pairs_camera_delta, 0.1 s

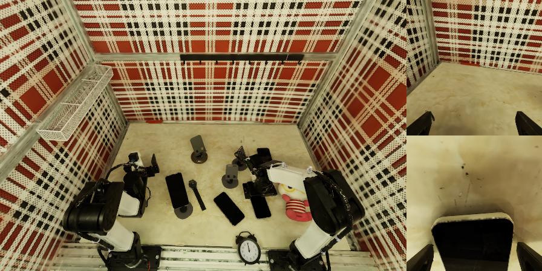R 254 281 849, 7 63 77, 99 -11 0, 88. L -278 107 838, -11 -69 72, 99 -15 2, 89. Camera 841, -1 -66 -75

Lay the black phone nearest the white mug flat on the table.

R: position x=+1 y=+2 z=+0 rotation rx=-0.2 ry=-0.1 rz=+0.1 grip=+1 | L: position x=+0 y=+0 z=+0
